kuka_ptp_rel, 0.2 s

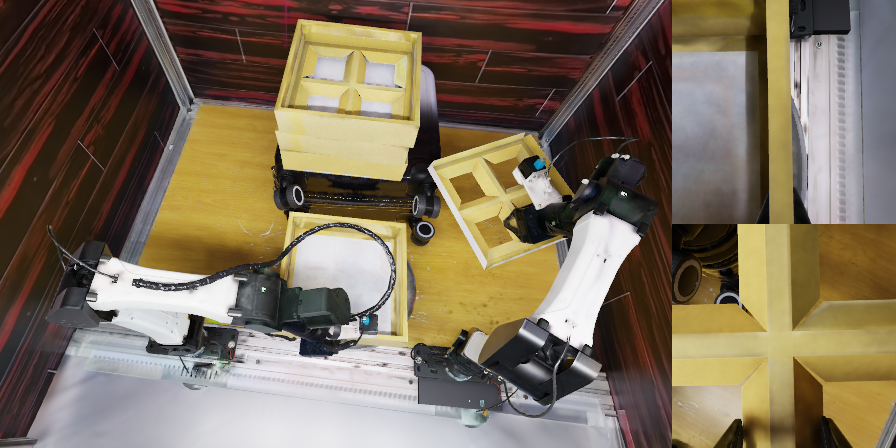R joints -30 74 83 -81 -23 -50, 249 -369 262, 44 20 -88, 40 -92 -1, 45. L joints -88 76 59 -40 2 2, 12 -34 163, -1 -53 -85, -100 0 2, 8. Camera -132 -25 914, 46 3 -89, 8 -100 1

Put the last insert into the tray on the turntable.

R: PTP_REL {A1 -0.02, A2 -0.69, A3 -0.33, A4 -0.47, A5 -0.24, A6 -0.21}
R: GRIP(41.2)
L: PTP_REL {A1 -0.09, A2 -0.18, A3 -1.25, A4 1.33, A5 -0.08, A6 0.13}
L: GRIP(0.0)
